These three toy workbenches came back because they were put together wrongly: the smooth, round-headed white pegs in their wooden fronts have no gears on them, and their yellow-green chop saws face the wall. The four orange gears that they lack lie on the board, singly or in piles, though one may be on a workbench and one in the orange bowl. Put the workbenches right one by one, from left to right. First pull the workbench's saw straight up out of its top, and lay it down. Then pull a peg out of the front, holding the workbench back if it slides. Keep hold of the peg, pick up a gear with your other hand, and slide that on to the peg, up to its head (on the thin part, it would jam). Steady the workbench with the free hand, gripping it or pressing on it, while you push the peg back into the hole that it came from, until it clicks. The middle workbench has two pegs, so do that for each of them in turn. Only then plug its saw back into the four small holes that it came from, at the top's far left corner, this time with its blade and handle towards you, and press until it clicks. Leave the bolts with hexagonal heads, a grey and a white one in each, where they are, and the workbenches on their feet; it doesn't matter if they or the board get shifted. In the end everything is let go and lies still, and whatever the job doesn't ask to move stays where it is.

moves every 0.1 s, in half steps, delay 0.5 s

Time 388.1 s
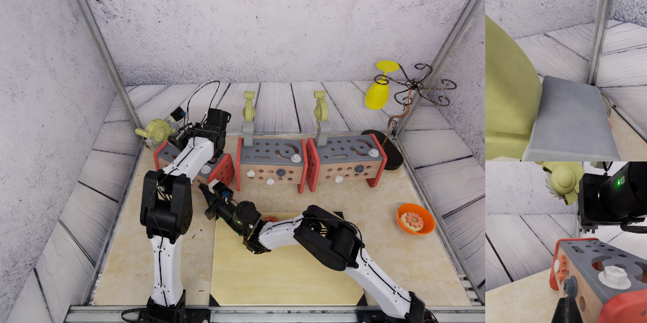C550 R461672370427479565566501575000 L438655413415526545546499589034

R453550527484536482500 L481518534
R471554524484534482500 L483522525
R485554521486530481500 L486526518495500496490
R499546518488522481500 L488528511
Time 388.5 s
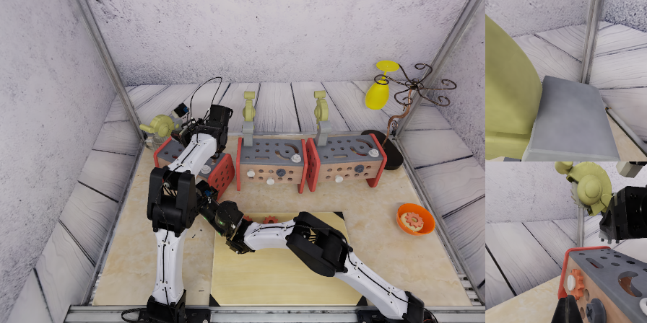C550 R450669370431478569570503572000 L439656419415525546547497588034

R506534518492516486500 L489528506
R510522517494512489500 L490522503
R510514513495510494500 L488518501
R508510511496508495500 L488518501
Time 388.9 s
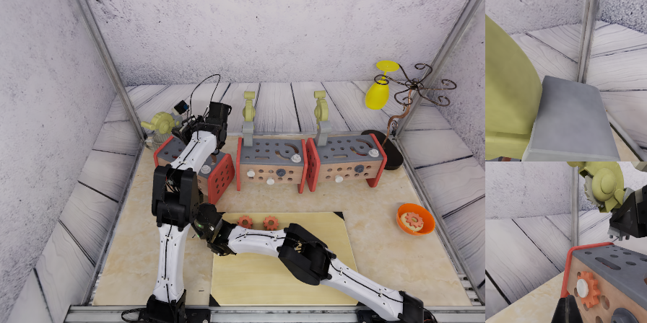C550 R441672372439483577578504563000 L438658424415525545546497589034

R507506510498506497500 L488518501
R506506508 L488518501
R505506506 L488518501
R502504503 L490518500
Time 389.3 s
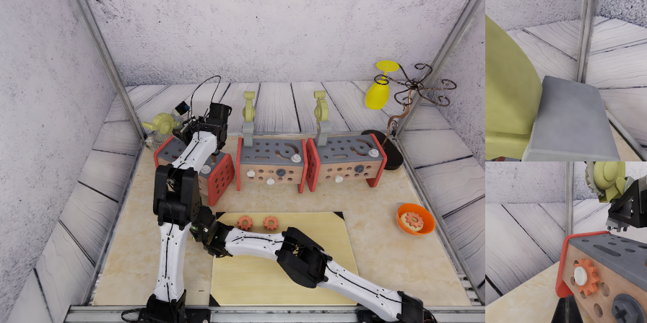C550 R440676373443488581581501558000 L438660425415526545546497589034

L493516500
L498512501
L501504502
hold
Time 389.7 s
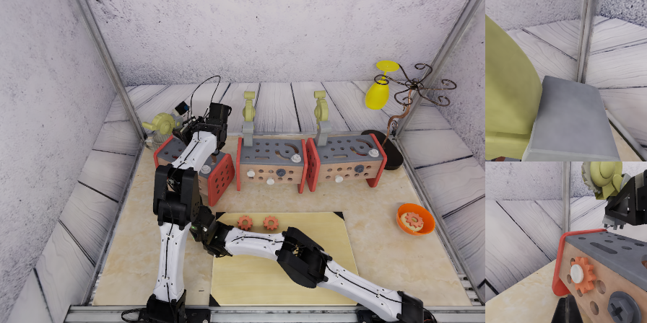C550 R441676373444490583583501556000 L437660425415527545546497589034

hold
hold
hold
hold
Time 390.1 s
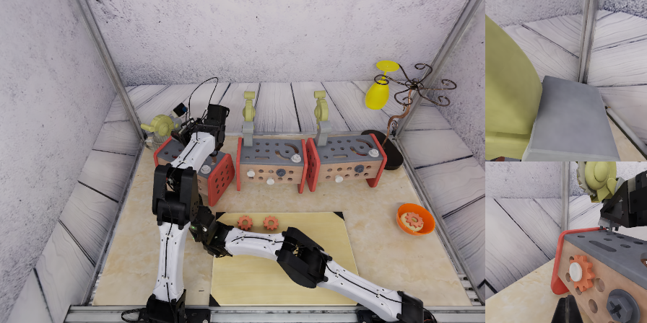C550 R441677374445490583583500556000 L436662425415528545546498589034

L500500500
L500500500
L497502500
L497504500
L497506500
L497504500
L498504501
L497504500
L497506500
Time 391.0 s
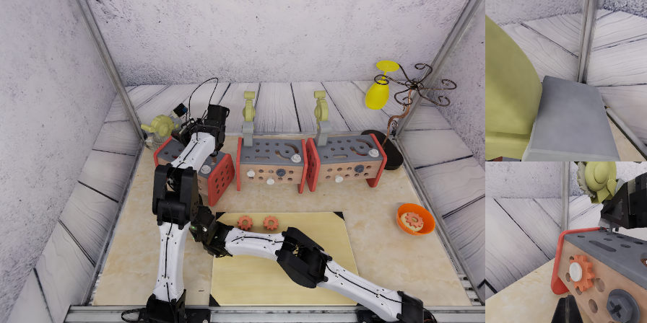C550 R441677374445490583583500556000 L436663425415528545546498589034

L497508500
L497510500
L497510500
L498510497
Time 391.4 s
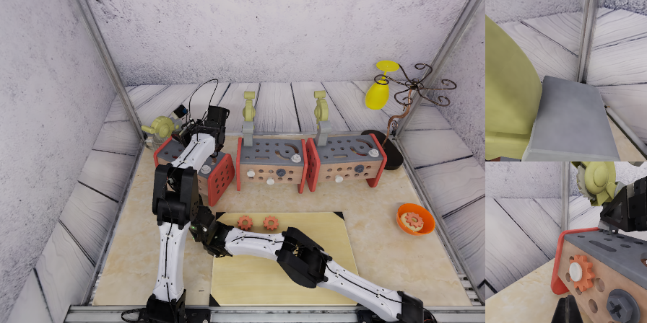C550 R441677374445490583583500556000 L436663425415527545546497589034

L498510497
L498510497
L498510497494502502490
L498510497494502502490
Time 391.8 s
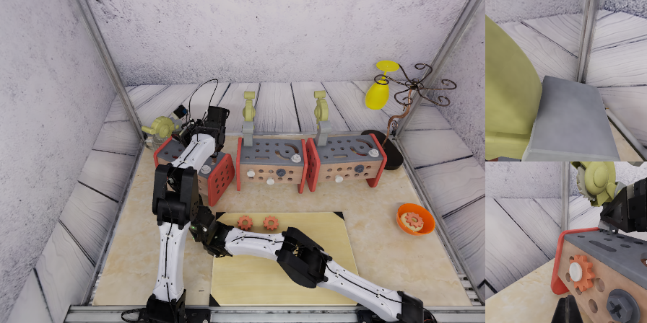C550 R441677374445490583583500556000 L436663425415527545546496589034

L498510497494502502490
L500510497492502499490
L500510497493502498490
L500510497493502498490
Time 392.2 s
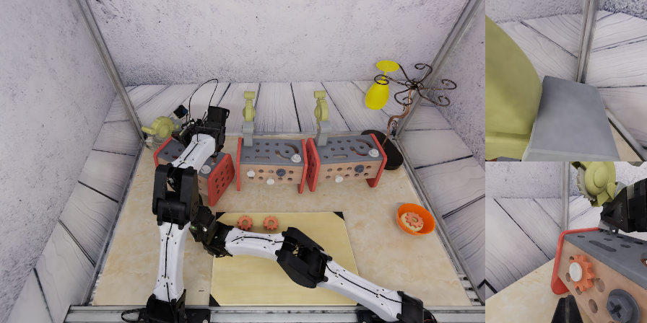C550 R441677374445490583583500556000 L436663426415526545546495589034

L499508498494502499490
L499508498494502499490
L499508498
L499508498
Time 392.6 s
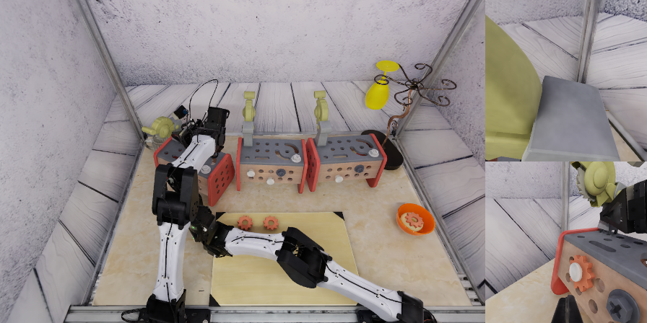C550 R441677374445490583583501556000 L436663425414525545545495589034

L499508498
L502506499
L503506500
L501506502
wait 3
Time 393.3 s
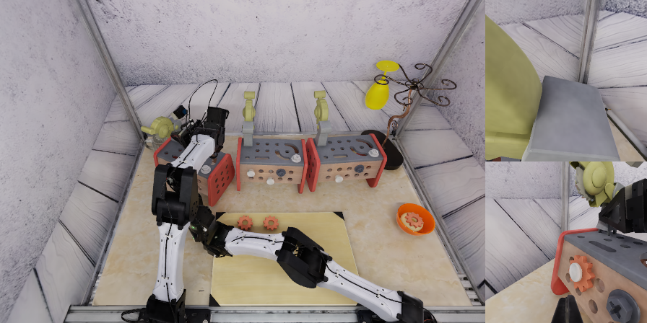C550 R441677374445490583583501556000 L436664425415526545546497589034

hold
hold
hold
hold
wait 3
